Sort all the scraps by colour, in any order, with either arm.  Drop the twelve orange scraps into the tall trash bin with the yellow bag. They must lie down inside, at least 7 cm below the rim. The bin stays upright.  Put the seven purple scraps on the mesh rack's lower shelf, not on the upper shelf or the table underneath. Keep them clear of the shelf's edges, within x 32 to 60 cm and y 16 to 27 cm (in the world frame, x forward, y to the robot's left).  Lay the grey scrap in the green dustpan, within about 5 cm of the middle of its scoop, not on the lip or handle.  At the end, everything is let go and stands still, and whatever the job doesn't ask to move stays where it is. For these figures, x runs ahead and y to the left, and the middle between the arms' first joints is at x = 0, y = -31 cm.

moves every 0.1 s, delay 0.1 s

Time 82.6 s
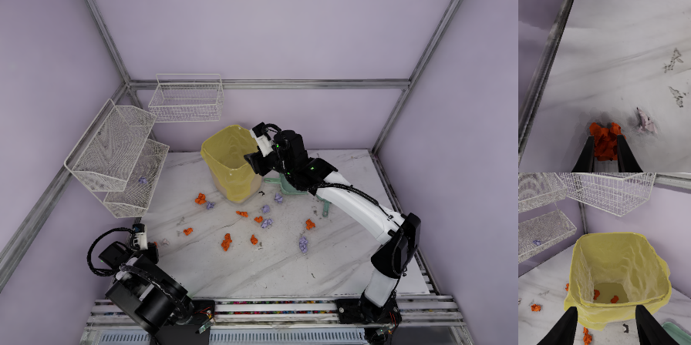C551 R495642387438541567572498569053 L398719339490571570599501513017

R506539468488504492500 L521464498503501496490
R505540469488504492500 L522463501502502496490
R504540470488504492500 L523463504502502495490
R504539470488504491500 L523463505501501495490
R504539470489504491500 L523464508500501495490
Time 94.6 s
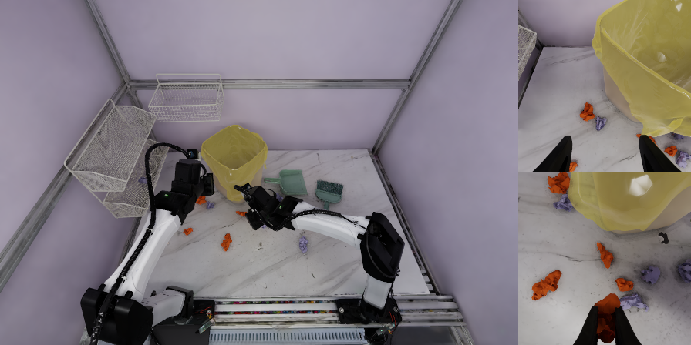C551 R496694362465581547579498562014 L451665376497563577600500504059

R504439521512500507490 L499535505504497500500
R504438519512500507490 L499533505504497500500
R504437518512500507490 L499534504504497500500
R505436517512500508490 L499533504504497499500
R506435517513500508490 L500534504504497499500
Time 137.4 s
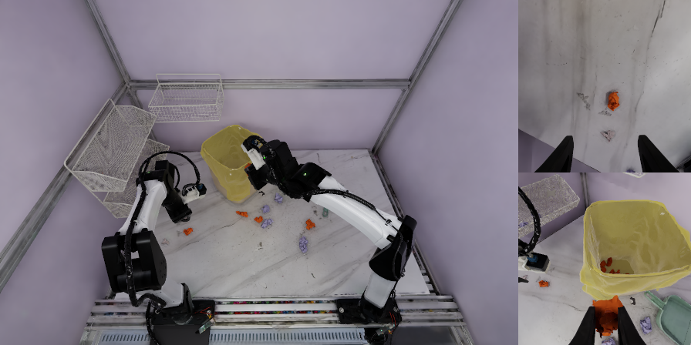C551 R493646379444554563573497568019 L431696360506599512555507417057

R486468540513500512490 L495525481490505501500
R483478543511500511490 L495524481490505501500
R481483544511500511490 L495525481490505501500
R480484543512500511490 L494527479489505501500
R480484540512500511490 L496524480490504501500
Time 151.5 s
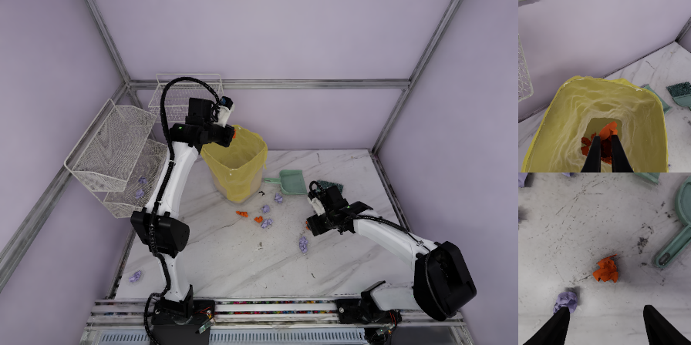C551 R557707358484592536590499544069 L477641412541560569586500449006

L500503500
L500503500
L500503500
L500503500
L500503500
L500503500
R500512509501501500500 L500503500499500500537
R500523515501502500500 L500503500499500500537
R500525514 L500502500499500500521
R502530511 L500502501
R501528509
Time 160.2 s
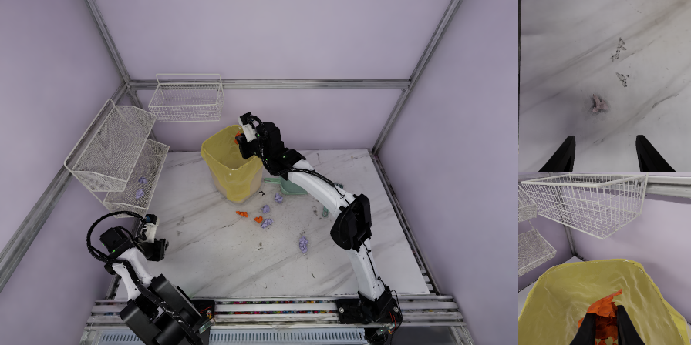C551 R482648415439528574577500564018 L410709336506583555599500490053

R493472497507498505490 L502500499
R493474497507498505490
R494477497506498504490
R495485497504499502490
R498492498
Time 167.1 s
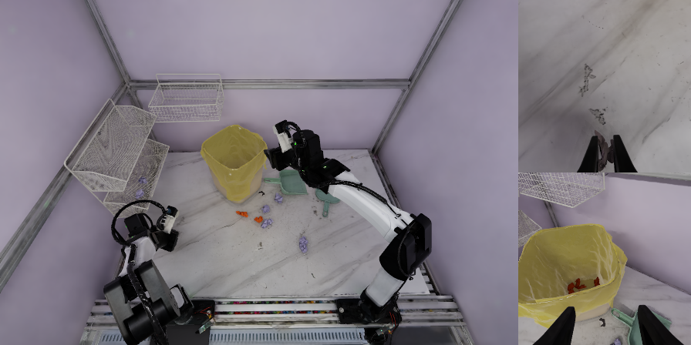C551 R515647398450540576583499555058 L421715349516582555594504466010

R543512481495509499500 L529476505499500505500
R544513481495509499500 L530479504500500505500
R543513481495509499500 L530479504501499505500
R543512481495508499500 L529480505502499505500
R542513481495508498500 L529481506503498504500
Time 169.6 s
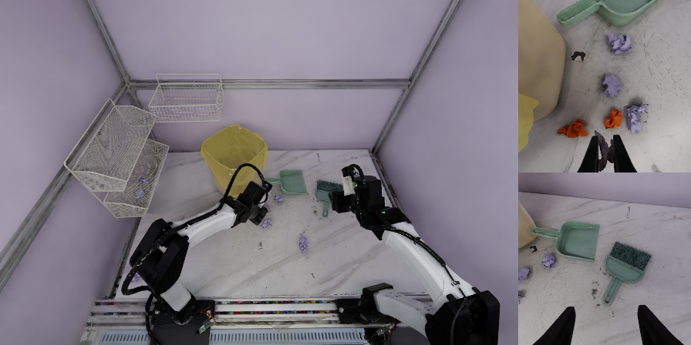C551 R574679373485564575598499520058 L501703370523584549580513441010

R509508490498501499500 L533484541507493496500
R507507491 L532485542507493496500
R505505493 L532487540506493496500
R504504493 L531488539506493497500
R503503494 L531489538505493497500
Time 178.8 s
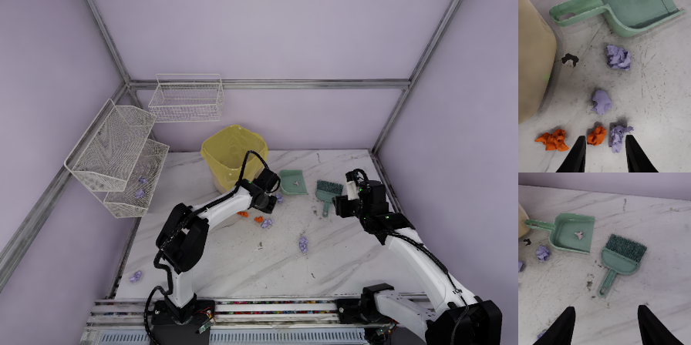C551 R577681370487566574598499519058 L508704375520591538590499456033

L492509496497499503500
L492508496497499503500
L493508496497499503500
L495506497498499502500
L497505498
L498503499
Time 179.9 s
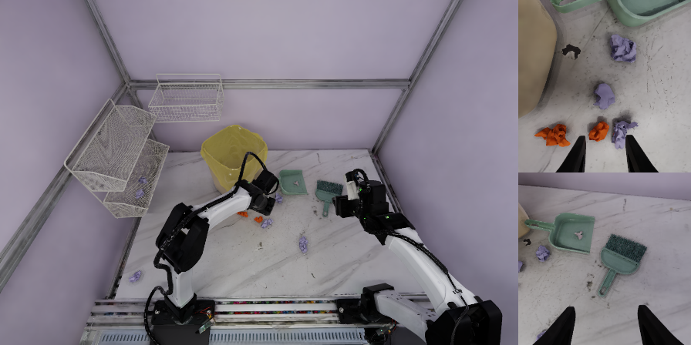C551 R577681370487566574598499519058 L506706374518592535590499456040

L506524516500500501516
L509528517
L511523517
L513521519503501498500
L511518517503501499500
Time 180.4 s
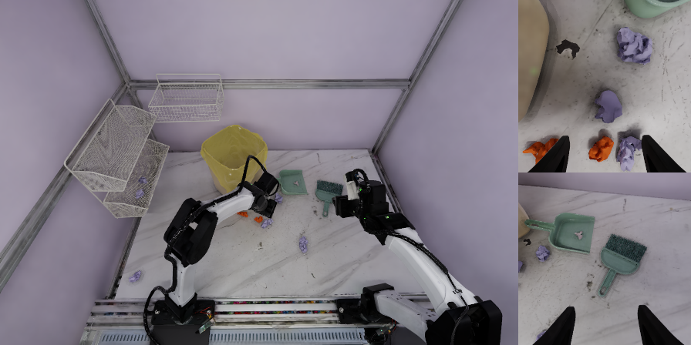C551 R577681370487566574598499519058 L506715377515593533591500458064

L510516516503501499500
L510513514503502499500
L510511514503502499500
L509511513
L509511512
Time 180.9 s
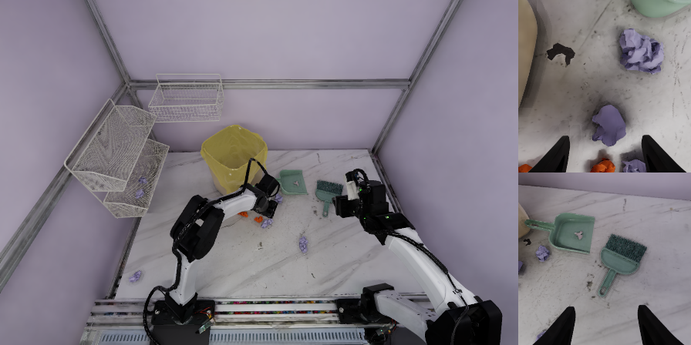C551 R577681370487566574598499519058 L507720380516593534591500458064

L509510513
L509510513
L508508512
L508505511
L507503510
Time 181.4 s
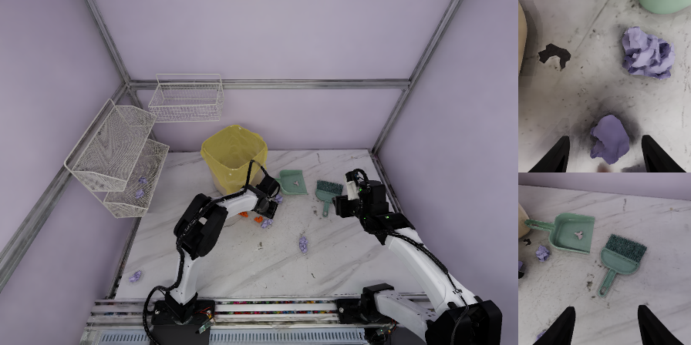C551 R577681370487566574598499519058 L508724381515593534591500458064

L507502509
L507502509
L507503508
L506503507
L503502504
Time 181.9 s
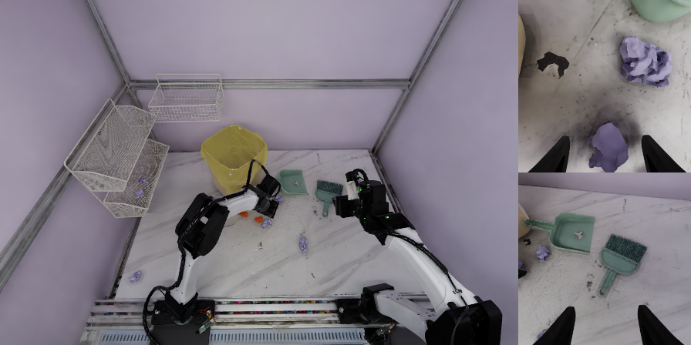C551 R577681370487566574598499519058 L509724382516592535590500457064

L502500502
L501499501
hold
hold
hold
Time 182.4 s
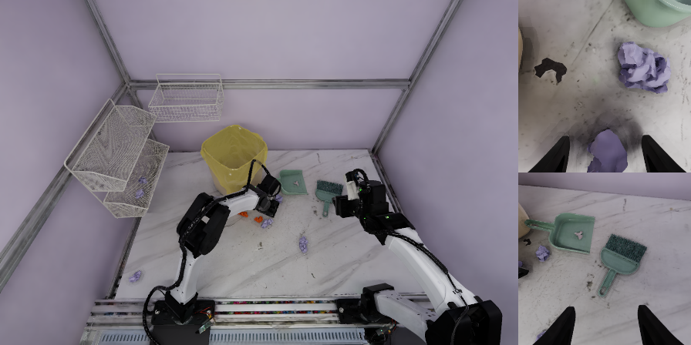C551 R577681370487566574598499519058 L510724383517592535590500457064

hold
R500500500499500500515 L500500500499500500460
R500500500499500500515 L500501499499500500460
R500500500499500500508 L499501499499500500462
L498502497499500500482
L498502497499500500489
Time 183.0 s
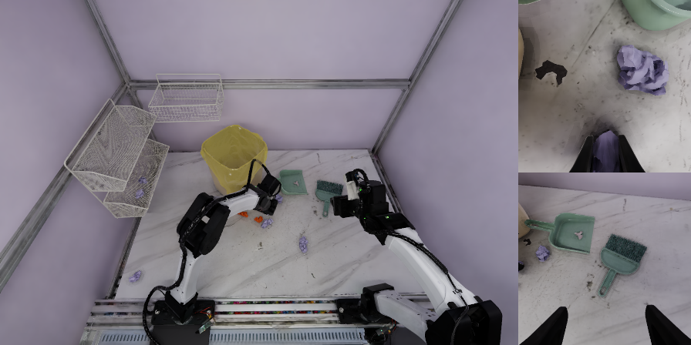C551 R577681370487566574598499519072 L510724384517592536590500457019

L498502496499500500489
L495491490499503505489
L492480484500507510490
L486469477500511515490
L481458473501513518490
L478451472502515518490
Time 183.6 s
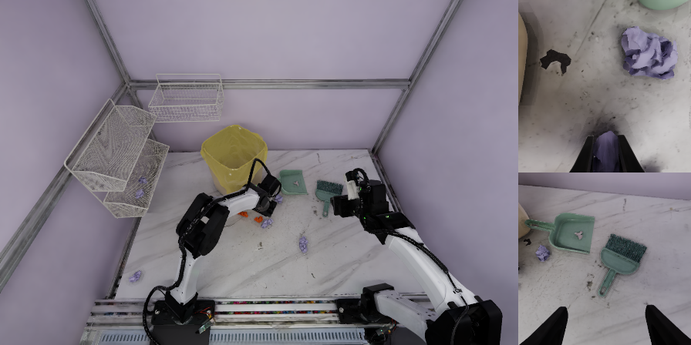C551 R577681370487566574598499519072 L507722381510594533587507452018

L474450472502516519490
R486503502501501500500 L468456473501516520490
R473505503 L464462473500516521490
R461507504501502499500 L461465474499516522490
R460507505503504500500 L459466474498517522490
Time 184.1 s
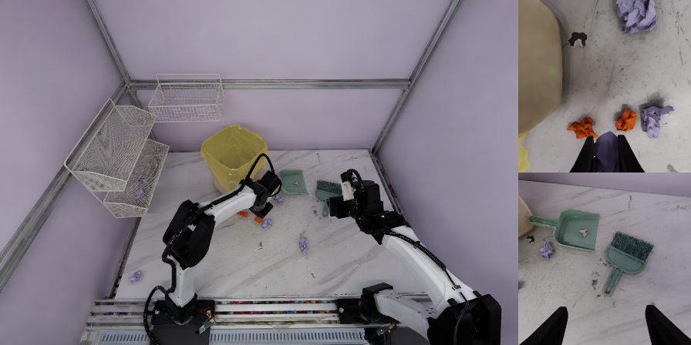C551 R571683369485568572598499521072 L498708373497594533574525437018

R463505507505507500500 L457467475497517522490
R465501508507509500500 L455468476497516522490
R464501508507510501500 L453468479497516522490
R464500508508510501500 L451469480496515522490
R464499507508510502500 L449470482495515522490
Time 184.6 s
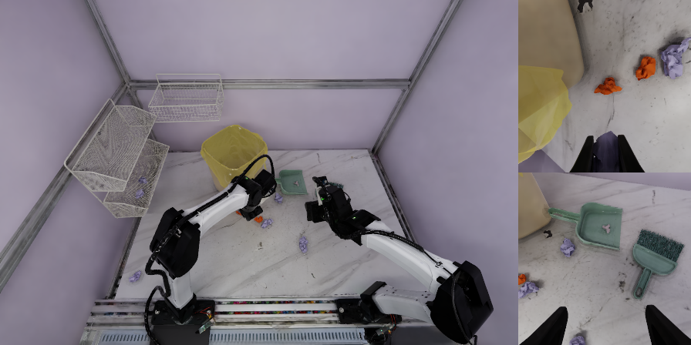C551 R553689368487569572598496521072 L486697367482593532552537423018

R465500506509510502500 L448471483495514522490
R464500505509510502500 L449469485494514523490
R464501504509510502500 L449468486494514523490
R464502503509509502500 L450467489494514523490
R464502503510509502500 L450465491494514522490
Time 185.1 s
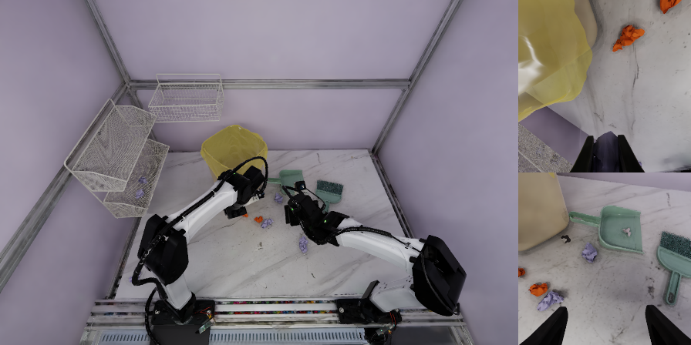C551 R536692368491565575598494517072 L471689364466589531529541414018

R464503501510509502500 L450465493494513522490
R464504500510509502500 L450465494495513522490
R464504499510509502500 L449467495495512522490
R465505499510509501500 L449469496495511522490
R465506498511509501500 L449470499495510521490
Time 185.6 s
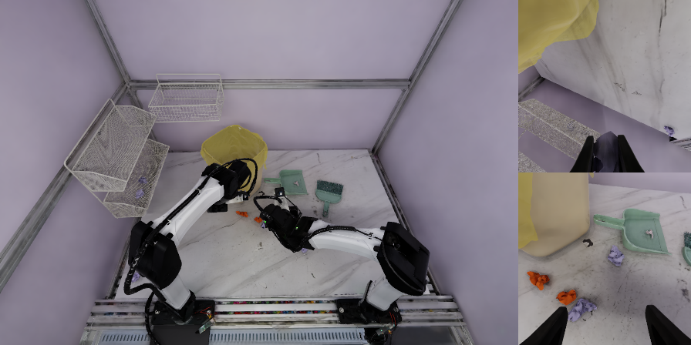C551 R519697366493560580599494513072 L454679364452582532508540409018

R465507497511509501500 L450470501494510521490
R467508496511508501500 L452471503494509521490
R470508496511508501500 L455469507495508520490
R472507495511508501500 L458467511495508520490
R474507495511507501500 L460467514495507520490
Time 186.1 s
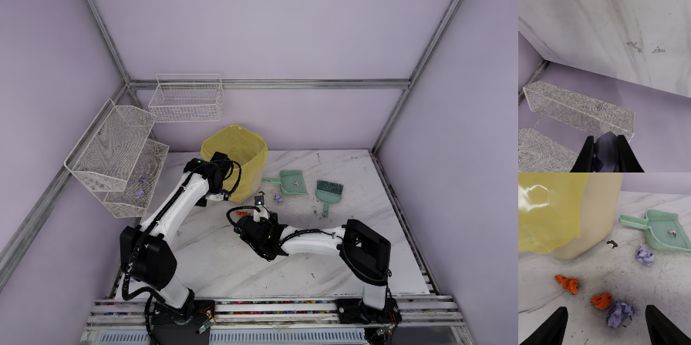C551 R502702364496553584600495508072 L437671367438572530491532406018

R479506495510506501500 L466467520494506520490
R484505495509506500500 L471469525493504520490
R487504496508506499500 L475472528491503519490
R489503496508505499500 L474480528490501516490
R492505495507505498500 L472485527490500514490
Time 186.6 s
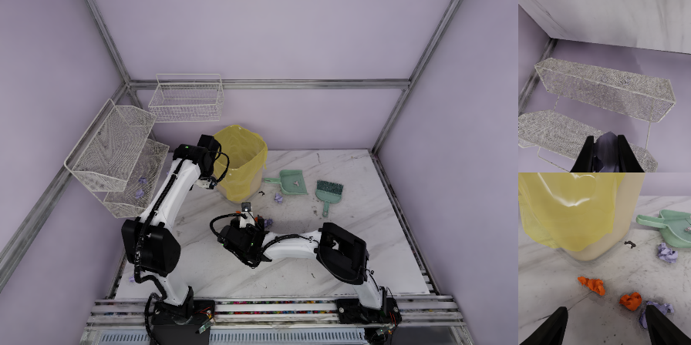C551 R490705362496547588600498505072 L425660379427561531481525405018

R496506495506505497500 L472489526490499512490
R496506495506504497500 L472498525491499509490
R497505495506504496500 L472504524492499506490
R497506494506504496500 L470512522493499504490
R496505494506504496500 L469515523496499502490
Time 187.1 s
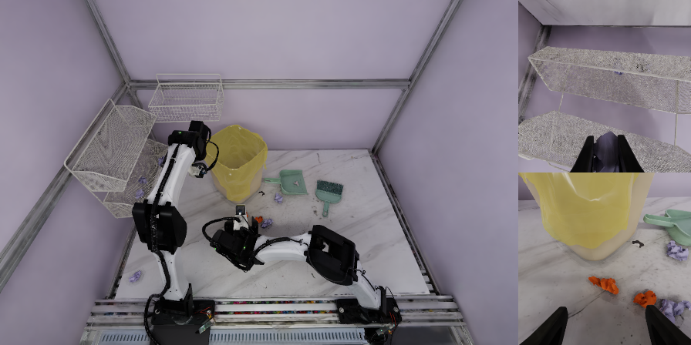C551 R485707362497544590600500503072 L414660392422557524482516403018

R497506494506503496500 L471517523497499500490
R501505494505503496500 L473519524499499497490
R504504495504503496500 L474522525500500495490
R504502496504503496500 L475524524500500495490
R505501496504503496500 L475526523500500494490
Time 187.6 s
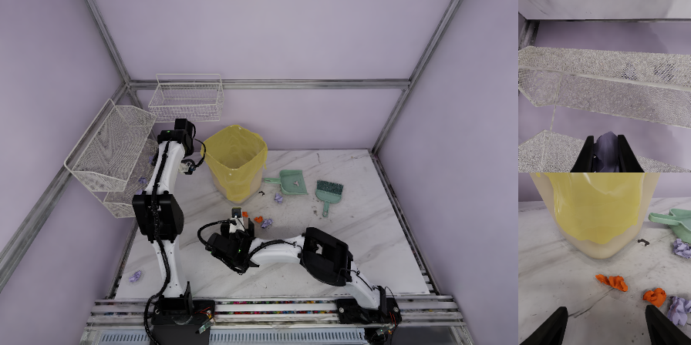C551 R482708361498542591600500503072 L401668400421559519486512402018

R506503496504503496500 L477525523500499494490
R507504495504503495500 L479523521500500494490
R507504495504503495500 L488516514500500495490
R506504496503502495500 L491513510500500495490
R505502498502501497500 L493511508501500496490
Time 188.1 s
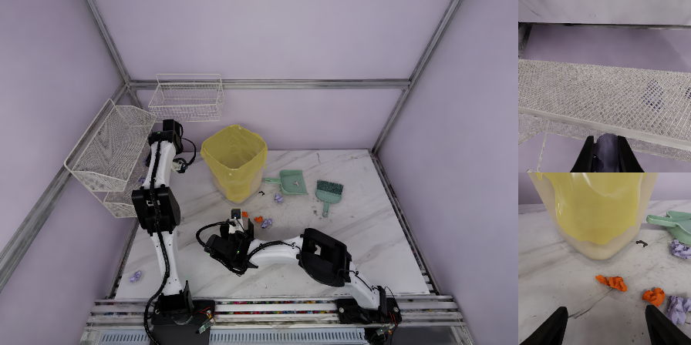C551 R482708360499540592600499501072 L390677407424564516489512401015

R505500500 L492511508501500496495
R504501500 L491513506499500497495
R503502500 L492512506500500497495
R502501500 L495510505
L496508505500500497490
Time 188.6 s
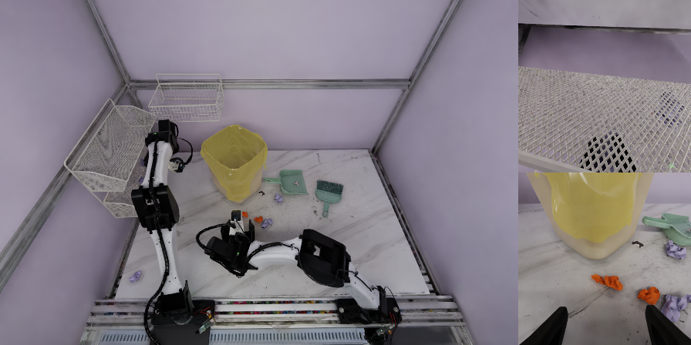C551 R484709360501538592600496500072 L386681410426566516490513401012

L496507505
R499498501 L496509505
R499497501 L497510500498499497490
R499498501 L499506500
R499498500 L501504499
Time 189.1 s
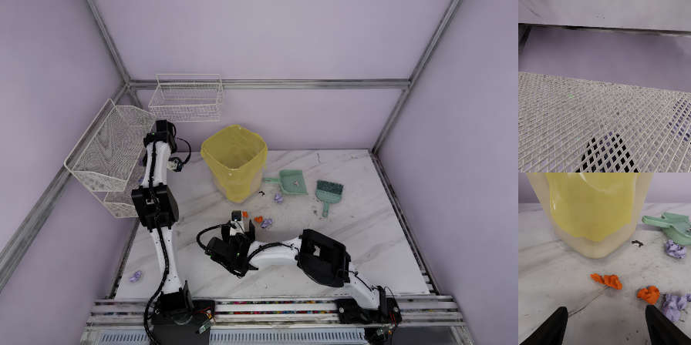C551 R484709360501538592600496500072 L384683412427567516491515401012

R499498500 L502503497
R499498500 L502504496
R499498500 L502503496
L502503496
L502503497
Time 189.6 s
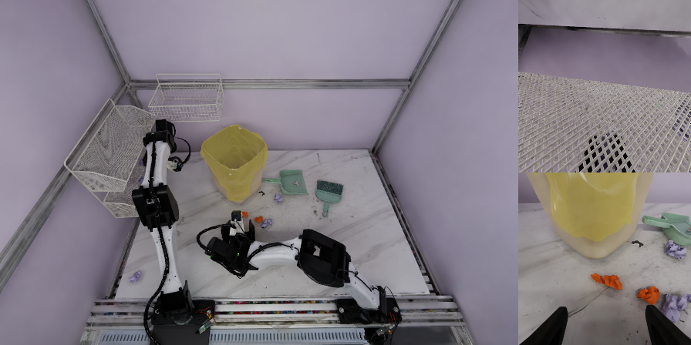C551 R484709360501538592600496500072 L384683412428567516491514401012

L501502498
L501502499
hold
hold
hold
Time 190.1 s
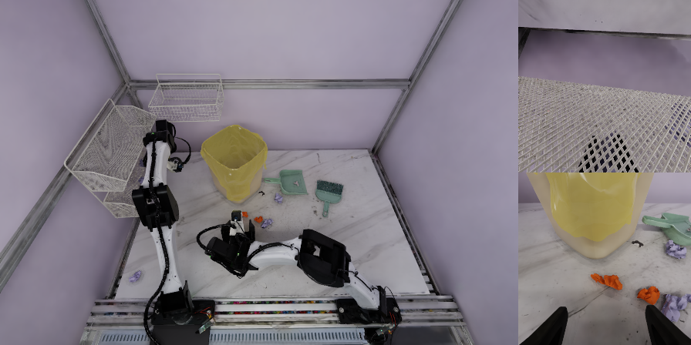C551 R484709360501538592600496500072 L384684411428568515492514401012

hold
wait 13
R513495503498500499500 L500500500500501500540
R526489505495499499500 L501500500500501500540
R537486506493498498500 L501500500500501500534
R543487510493499498500 L501496500501500501508
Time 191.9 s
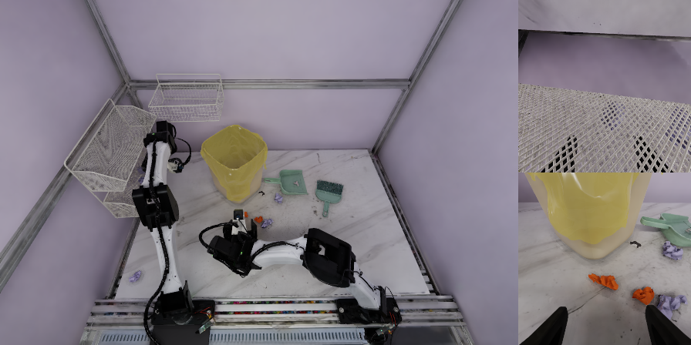C551 R487706360500541591600497502072 L384685411429568515492513401051

R543492510492498497500 L507488497501501502500
R542498507492497497500 L513483493500502503500
R540500505492496497500 L518474487500503504500
R538498505492496498500 L525462485502504505500
R537496506492495498500 L534456483502505506500
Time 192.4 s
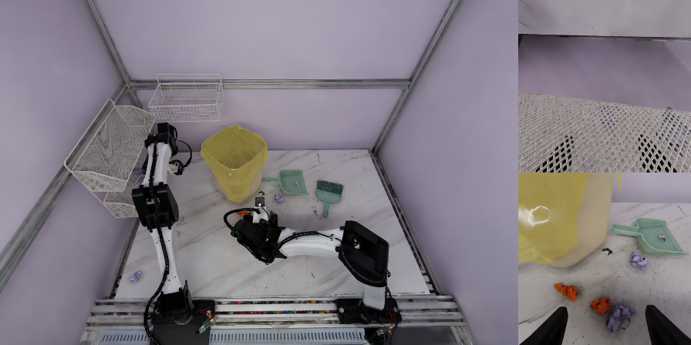C551 R505698364500549587600496502072 L386685409428568513491510401057

R537496506493495498500 L537455481502505507500
R539498504493495498500 L533457477501503507500
R538500503493495498500 L528459473500502508500
R538501503493494498500 L525460471500501508500
R538502503493494497500 L525462469499501507500
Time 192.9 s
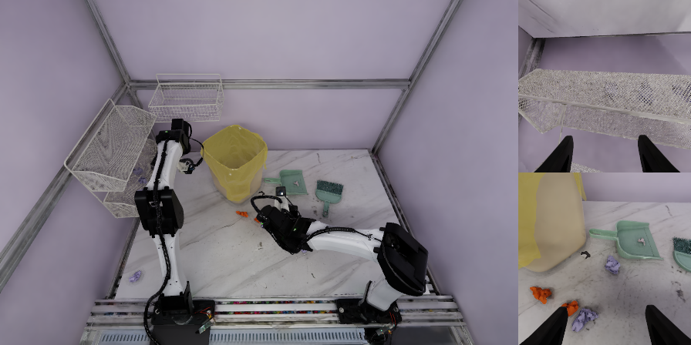C551 R522691367497554584600497505072 L401674405426564520482510402057

R539503502493494497500 L526463467500501507500
R538503501493494497500 L526464465500501507500
R538504500493493497500 L525467462499502506500
R537504500493493497500 L525468460500502505500
R537506499493493497500 L522476457500503503500
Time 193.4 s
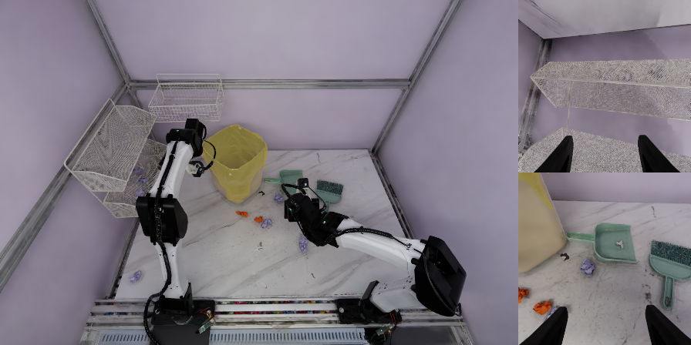C551 R540686370495558581600498508072 L413664396424561524475507403057

R536506499493493497500 L521482454501503501500
R536507498493492498500 L518493455502504497500
R535507497493492498500 L516501458503504494500
R531508496494492498500 L521509464504503489500
R527509496494492498500 L528513472505503486500
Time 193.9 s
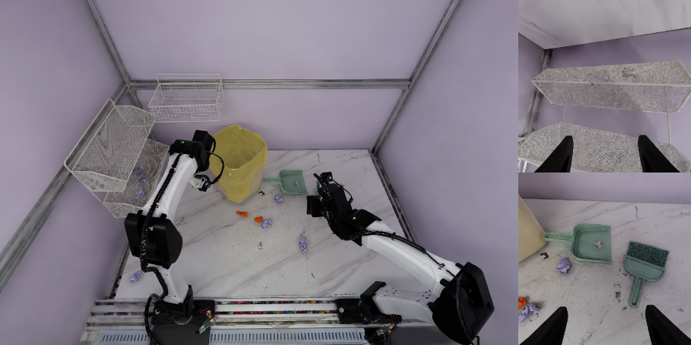C551 R558681371493561579599498510072 L422662380427563528469506405057

R521510496494492498500 L537514479505502484500
R518511497495493499500 L541515482503501483500
R514511497495493499500 L542514483502499483500
R512511498496494499500 L541514481500498483500
R509510498496494500500 L540516477498497483500
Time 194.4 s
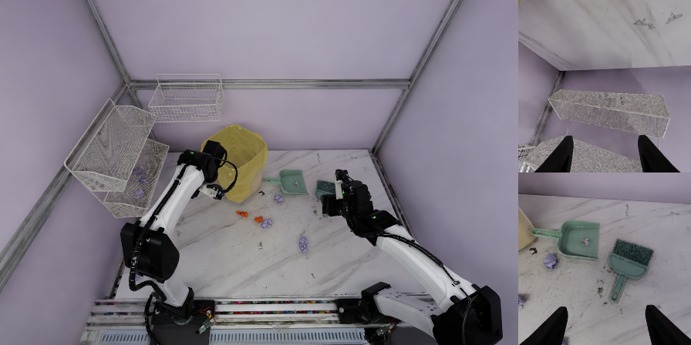C551 R569680371491564577599498513072 L437668375441573534467517407057

R508510499497495500500 L539517475496496483500
R507510499497495500500 L538518474496496484500
R506510499497496500500 L538519473495495484500
R506510500497496500500 L537521473494495485500
R507510500497497500500 L537520474494495485500
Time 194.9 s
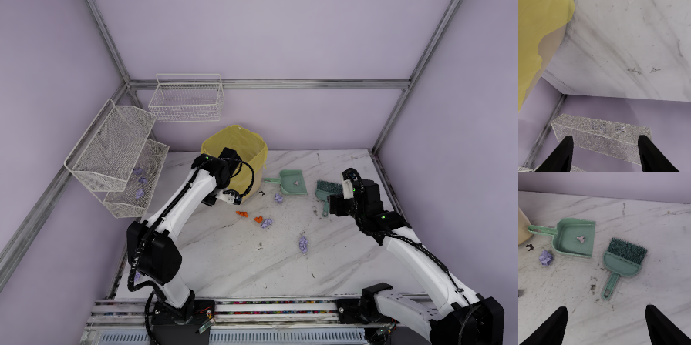C551 R574679370489565576599498516072 L453675369456584532472521406057

R508509500498497500500 L538521476493495486500
R505508501498497501500 L539521478492495487500
R501509501498497501500 L540522480492495488500
R498510502498497501500 L541524482490494489500
R497510502498497501500 L542523484490494490500
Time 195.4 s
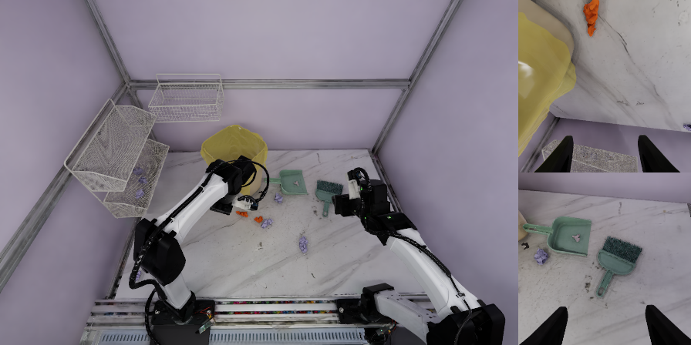C551 R578678369489565575599498516072 L468682363470592526479520404057

R498510502 L542521488491494490500
R498510502 L543517491492494489500
R498510502 L544515494493494488500
R498509503 L545516497493494488500
R498506504 L545517500492494488500
